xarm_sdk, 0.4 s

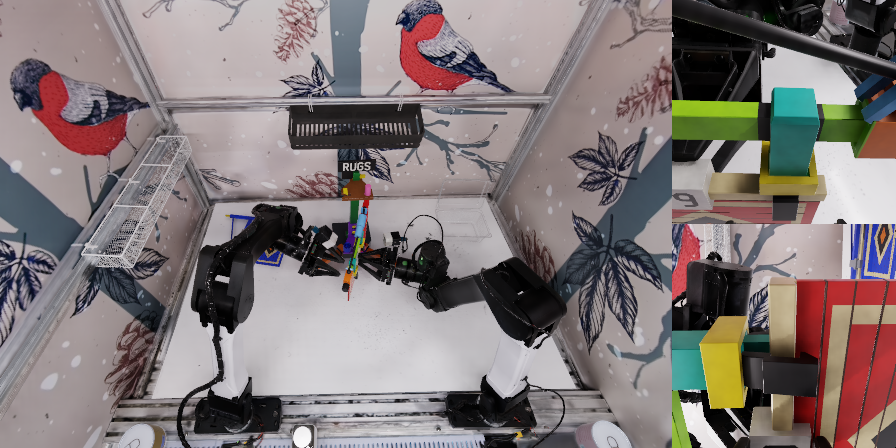R 340 -11 174, 29 96 -1, -1 -1 -100, 26. L 307 59 192, -30 -89 -34, -95 30 6, 37. Camera -126 65 876, 65 -1 -76, -2 -100 -1
right.set_servo_cartesian([339.6, -10.8, 174.3, -90.8, 0.3, -17.1])
right.set_gripper_position(240)
left.set_servo_cartesian([307.1, 59.1, 192.5, 170.6, -69.7, -98.4])
left.set_gripper_position(350)

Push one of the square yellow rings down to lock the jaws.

right.set_servo_cartesian([339.6, -10.9, 174.4, -90.7, 0.3, -17.2])
right.set_gripper_position(0)
left.set_servo_cartesian([301.1, 39.7, 200.5, 177.3, -70.6, -103.9])
left.set_gripper_position(359)
